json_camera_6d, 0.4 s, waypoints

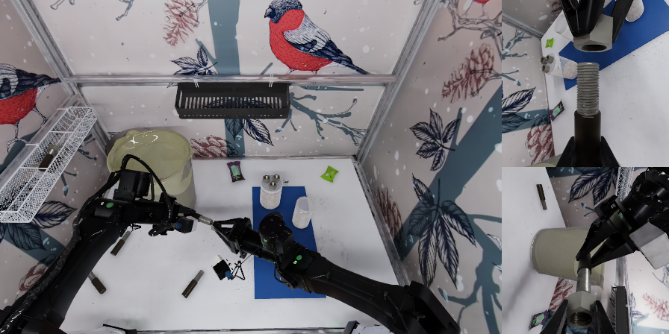R -87 167 697, -87 -22 44, -14 -75 -65, 26. L -176 139 741, 68 19 70, -25 97 -2, 21. Camera 894, 0 -67 -75
{"right": {"position": [-0.087, 0.167, 0.697], "rotation": [-0.473, 0.627, -0.619, -0.143, -0.748, -0.648], "gripper": 0.026}, "left": {"position": [-0.176, 0.139, 0.741], "rotation": [0.686, 0.161, -0.709, -0.249, 0.968, -0.021], "gripper": 0.021}}

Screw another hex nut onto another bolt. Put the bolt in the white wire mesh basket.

{"right": {"position": [-0.086, 0.168, 0.699], "rotation": [-0.437, 0.777, -0.453, -0.255, -0.590, -0.766], "gripper": 0.000}, "left": {"position": [-0.160, 0.146, 0.735], "rotation": [0.654, 0.187, -0.733, -0.288, 0.958, -0.012], "gripper": 0.000}}
